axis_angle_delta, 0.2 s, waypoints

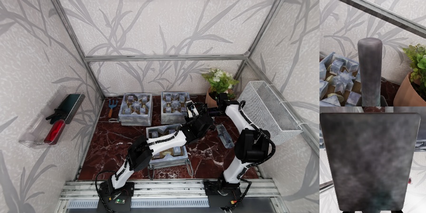R 372 -168 220, 15 90 -41, -99 15 -2, 39. L 378 -136 291, 99 8 -7, 10 -92 37, 15. Camera -109 45 896, 63 1 -78, -1 -100 -1

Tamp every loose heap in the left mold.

right position: -0.4 -2.8 1.0; rotation: -0.64 -0.67 0.37 1.9; gripper: 3.9
left position: 0.0 0.8 2.2; rotation: -0.87 -0.47 0.16 3.0; gripper: 0.0
